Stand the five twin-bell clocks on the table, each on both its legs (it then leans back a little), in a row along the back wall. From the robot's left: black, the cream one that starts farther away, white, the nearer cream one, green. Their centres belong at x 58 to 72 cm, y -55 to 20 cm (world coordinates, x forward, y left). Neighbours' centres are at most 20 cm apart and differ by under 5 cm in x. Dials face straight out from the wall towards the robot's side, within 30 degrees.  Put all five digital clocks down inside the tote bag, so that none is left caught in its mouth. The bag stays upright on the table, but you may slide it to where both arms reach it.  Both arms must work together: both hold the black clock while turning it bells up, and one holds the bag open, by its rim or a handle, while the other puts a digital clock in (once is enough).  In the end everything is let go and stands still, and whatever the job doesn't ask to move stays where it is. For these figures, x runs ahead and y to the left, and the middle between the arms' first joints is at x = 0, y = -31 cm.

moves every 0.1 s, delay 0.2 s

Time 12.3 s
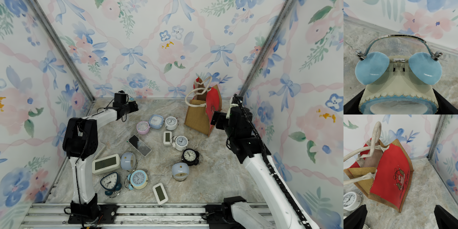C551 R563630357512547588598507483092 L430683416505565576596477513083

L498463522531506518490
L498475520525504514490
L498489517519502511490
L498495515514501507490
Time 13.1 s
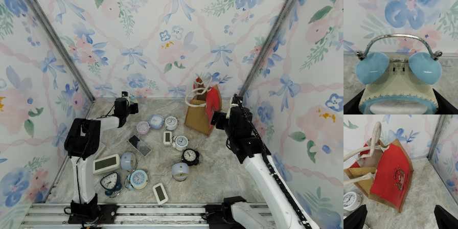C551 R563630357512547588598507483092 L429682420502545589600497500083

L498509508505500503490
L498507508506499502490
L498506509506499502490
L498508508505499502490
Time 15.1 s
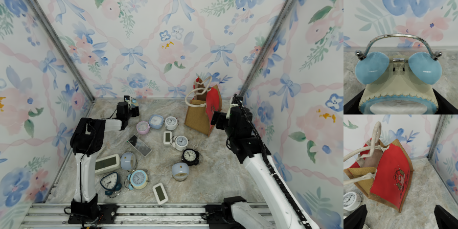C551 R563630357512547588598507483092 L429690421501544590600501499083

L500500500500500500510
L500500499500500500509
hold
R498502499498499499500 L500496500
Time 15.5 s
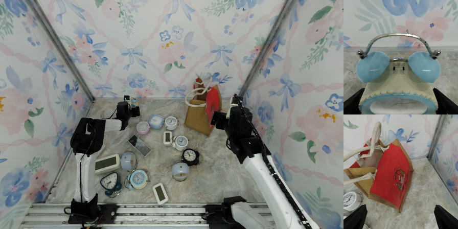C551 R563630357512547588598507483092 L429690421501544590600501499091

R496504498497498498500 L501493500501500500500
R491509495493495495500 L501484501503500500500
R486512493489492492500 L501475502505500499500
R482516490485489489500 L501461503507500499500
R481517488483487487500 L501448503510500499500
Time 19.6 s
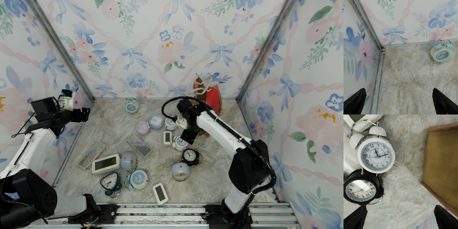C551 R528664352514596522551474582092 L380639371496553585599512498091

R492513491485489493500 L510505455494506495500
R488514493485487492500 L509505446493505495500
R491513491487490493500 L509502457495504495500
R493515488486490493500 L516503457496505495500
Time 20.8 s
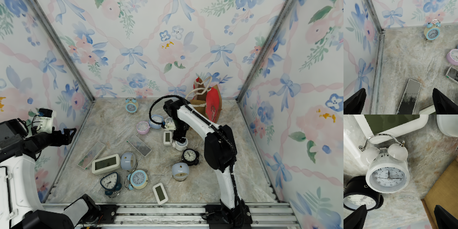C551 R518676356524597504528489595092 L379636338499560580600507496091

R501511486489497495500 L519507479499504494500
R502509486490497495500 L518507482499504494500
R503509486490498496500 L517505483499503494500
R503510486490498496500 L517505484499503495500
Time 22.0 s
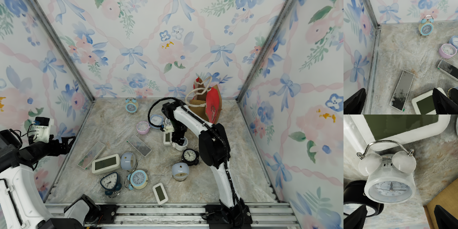C551 R516682355527596498525495597092 L383636329503560580600503495091

R503502489495499498500 L507502497
R502500493497499499500 L504502499
R502500496
R501500498
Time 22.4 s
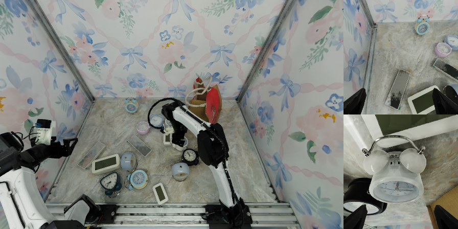C551 R517683353529595494524499597092 L386637327506560580600500493091

hold
hold
hold
hold
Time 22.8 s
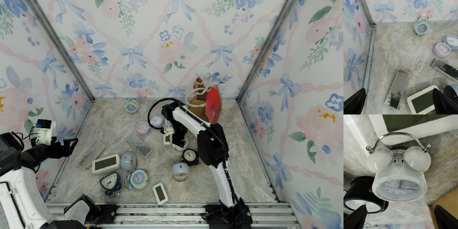C551 R517683352530595492524500597092 L386637327506560580600499493091

R499500500
R497500501500499502500
R493500501501498504500
R489499502502497506500
R488503503502497506500
R488505505503497506500
R491509506504498505500
R493512506504499504500
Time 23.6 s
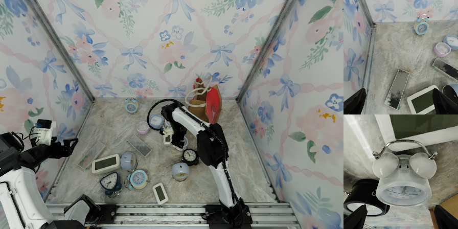C551 R516685351527596491521503598092 L386637327506560580600499493091

R494509506504499503500
R493506508505499504500
R494505508504500504500
R495506506504500503500
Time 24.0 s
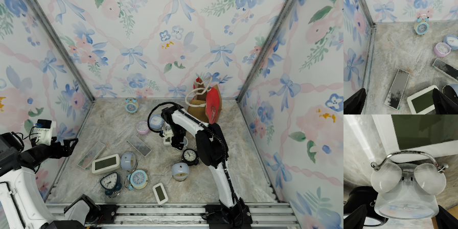C551 R515689351526596491520503598092 L386637327506560580600499493091

R495505507504500503500
R496504506503500502500
R496503507504500502500
R496504506503500502500
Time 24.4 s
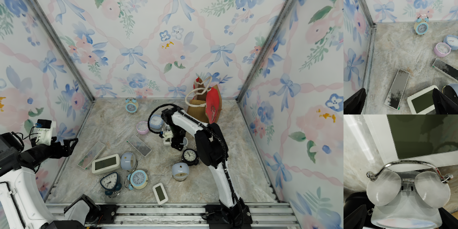C551 R515692351526596492520503598092 L386637327506560580600500493091

R497504505503500502500
R497502505503500502500
R497500505503500502500
R496499506503500502500
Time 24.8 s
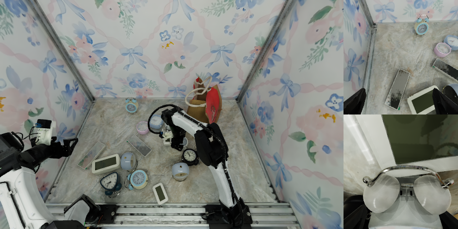C551 R515693351525596493520502598092 L386637327506560580600500493091

R496498506503500502500
R497498505502500502500
R497498504
R498498504
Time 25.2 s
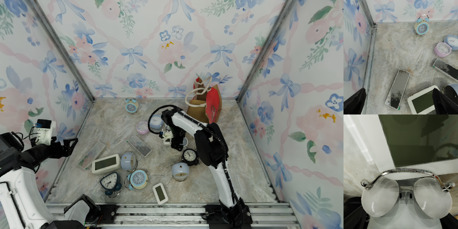C551 R514694352525597493520502598092 L386637327506560580600500493091

R498498503
R499497503
R499497502
R499497502
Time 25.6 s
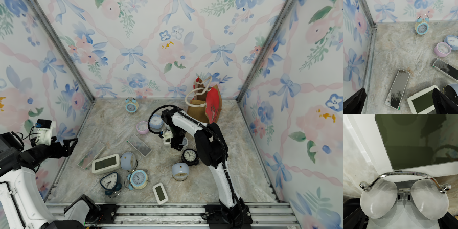C551 R514694352524597494519501598092 L386637327506560580600500493091

R500498502
R500498501
hold
hold
R501499500500500500466
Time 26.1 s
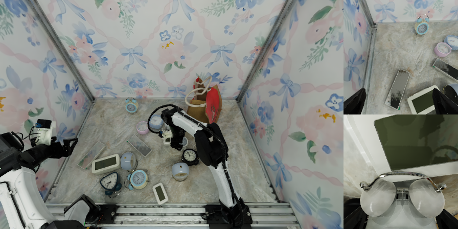C551 R513693353524597494519501598092 L386637327506560580600500493091

R501499500500500500466
R500499500500500500480
R500499500500500500481
R500500500500500500481
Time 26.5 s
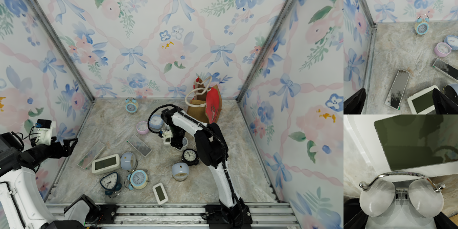C551 R513693353523597494519501598078 L386637327506560580600500493091

R501498499
R502496498
R503489497
R504482496
R503468496502500500490
R502454498504500501490
R497444506509502504490
R493440512512503506490
R488449520514506506490
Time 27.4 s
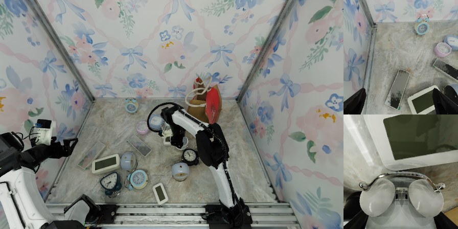C551 R513688353523597495519500598078 L386637327506560580600500493091

R484460525515509506490
R487474521512509505490
R484485523511510505490
R482494527511512505490
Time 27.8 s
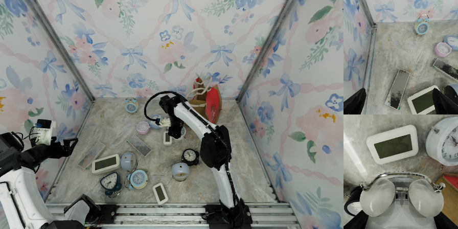C551 R508671361513599510524487596078 L386637327506560580600500493091

R482498527510511504490
R479498530512512506490
R477497534514513508490
R480498528512511506490
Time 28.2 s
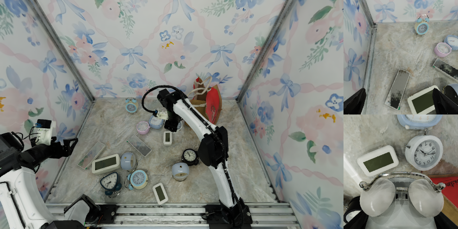C551 R503666368507598519533480592078 L386637327506560580600500493091

R477497534514512509490
R474497537516513510490
R469498544518514513490
R466497548520515516490
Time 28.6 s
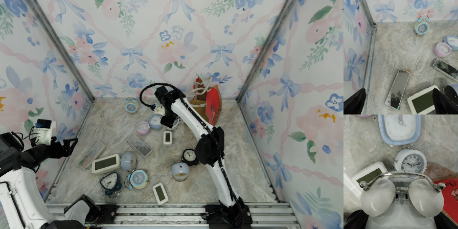C551 R498664375503596528543474586078 L386637327506560580600500493091

R465496550521516518490
R465495550522516519490
R464493550522516520490
R463492550522516521490
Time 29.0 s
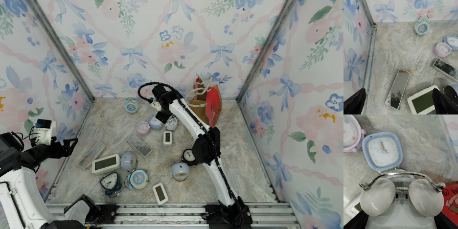C551 R491664385495591541557469576078 L386637327506560580600500493091

R464494548521515522490
R465493547522515523490
R466490546522515525490
R467489545522515526490
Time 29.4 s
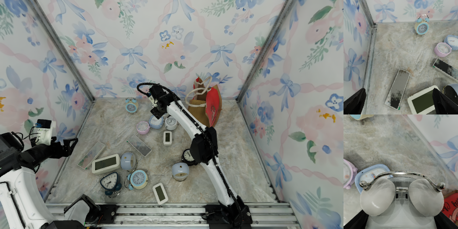C551 R483664395487582556571468563078 L386637327506560580600500493091

R466489545522515527490
R466492544521515528490
R467497541520514529490
R469498538519513529490
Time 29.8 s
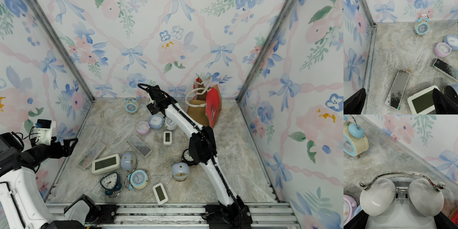C551 R476663405480570569583475550078 L386637327506560580600500493091

R473499534518512528490
R475498531517512527490
R480506525514510522490
R483515520510509518490
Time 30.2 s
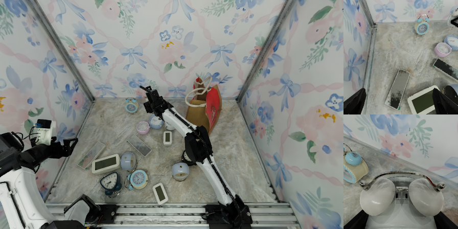C551 R469668413474557578591488539078 L386637327506560580600500493091

R488523515507506512490
R491526511505505508490
R493520509505504506490
R494515508505504505490
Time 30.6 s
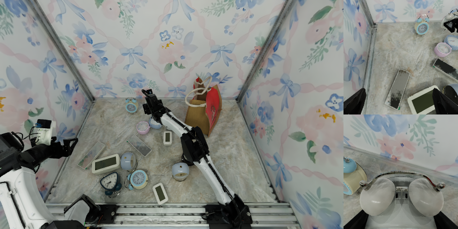C551 R466677416473553580594496534078 L386637327506560580600500493091

R495511507505504505490
R495510507505504504490
R495508507505503504490
R495504507506503505490
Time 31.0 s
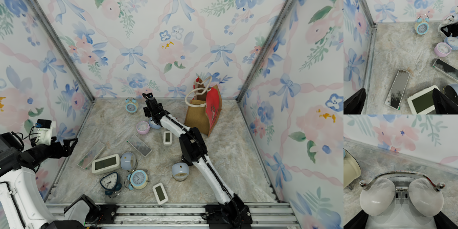C551 R466684416474556579594496533078 L386637327506560580600500493092

R494501507506503505490
R494500507507503505490
R495503507506503505490
R495505507506503504490
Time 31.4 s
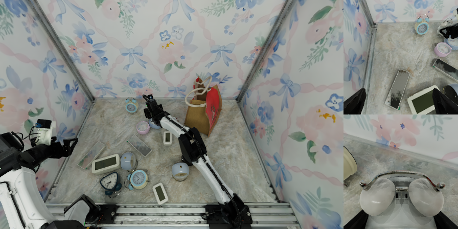C551 R466687416475557578594496533078 L386637327506560580600500493092

R495507506505503504490
R496509506505503504490
R496509505504503503490
R496509505504503503490
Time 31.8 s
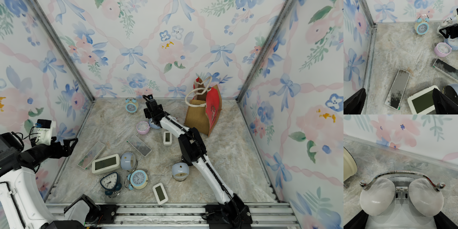C551 R466688417475556579594496533078 L386637327506560580600500493092

R496508504504503503490
R496508504504503503490
R496509504503503503490
R496508504503503503490
R497508503503502503490
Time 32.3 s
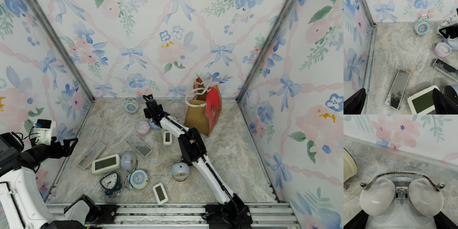C551 R466688417475555580595496533078 L386637327506560580600500493092

R498508501
R500508500
R500508499
R501508498
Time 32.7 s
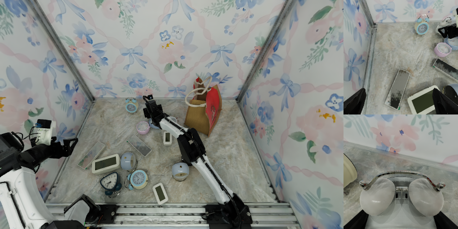C551 R465688418474551582595499530078 L386637327506560580600500493092

R501507498
R501508498498500498490
R502507497498500498490
R502507498498500498490
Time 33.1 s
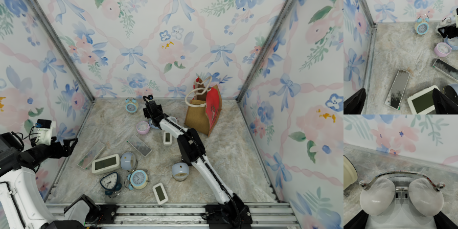C551 R464688419474550583595499530078 L386637327506560580600500493092

R502507497498500498490
R502507497497500497490
R502507497497500498490
R502507497496500497490
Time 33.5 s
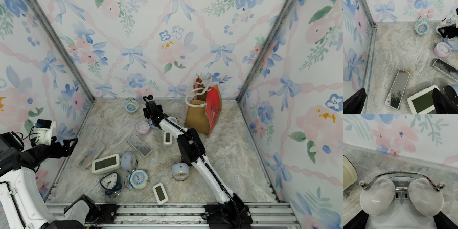C551 R464688419474549583595499530078 L386637327506560580600500493092

R502506497496500497490
R503506496494500497490
R502506496494499497490
R502506497494499497490
R501506497495499498490
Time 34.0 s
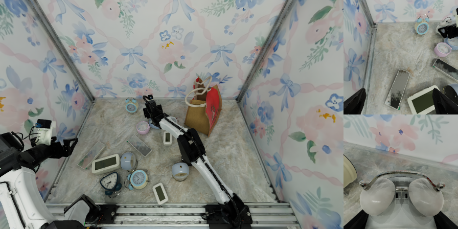C551 R465688418475552582596499530078 L386637327506560580600500493092

R501506498496499499490
R501506498497499499490
R500506498
R500506499
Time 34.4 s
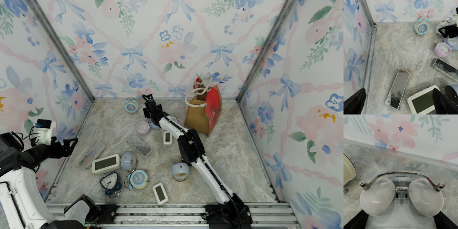C551 R465688418477555580595497530078 L386637327506560580600500493092

R500506499
R500505499
R500505499
R501505499
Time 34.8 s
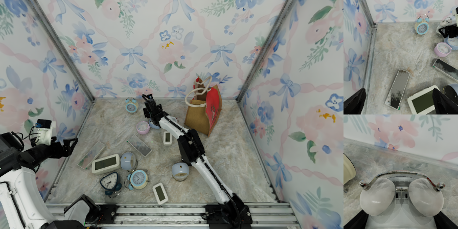C551 R465688418477555580595497530078 L386637327506560580600500493092

R500504500
R500504500
R500504499
R500503500
R500502500499500500515
R500500500500500500515
R500499500500500500513
R498479506506501503500
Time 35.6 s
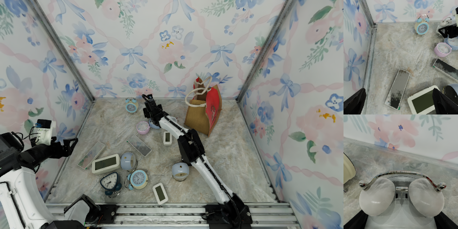C551 R465691417477558578595497530085 L386637327506560580600500493092

R498472506506502505500
R498469506506502505500
R498460507508502506500
R497450507509502507500
R497437507511502508500
R497423508512502510500
R497424508512502510500
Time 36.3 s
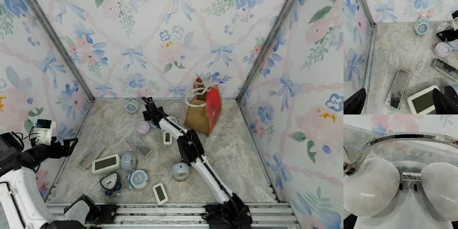C551 R466694416478561576595495531091 L386637327506560580600500493092

R496424509513502510500
R496424511514502510500
R496424511514502511500
R496424511514502511500
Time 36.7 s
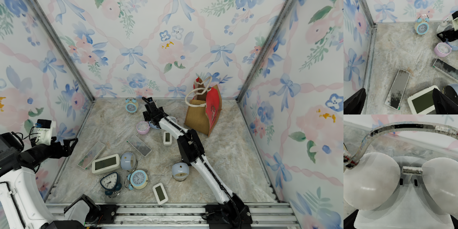C551 R466694415478562575595494532091 L386637327506560580600500493092

R496424512514502511500
R495424513515502511500
R495429512514502510500
R495422511515502510500
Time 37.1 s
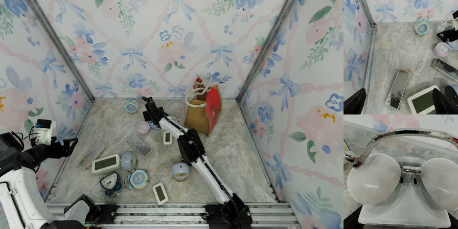C551 R466692414477562575595495532091 L386637327506560580600500493092

R497423509514502510500
R499429505513502508500
R501436503511502507500
R504446499509501506500
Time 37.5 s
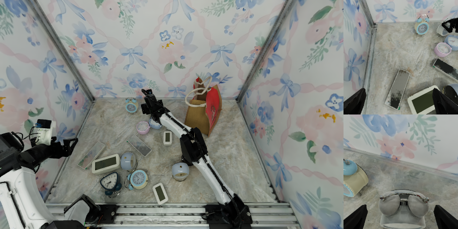C551 R465673417473552581595500531091 L386637327506560580600500493092

R505455495507501505500
R509466489504500502500
R513474485
R520483479500498496500
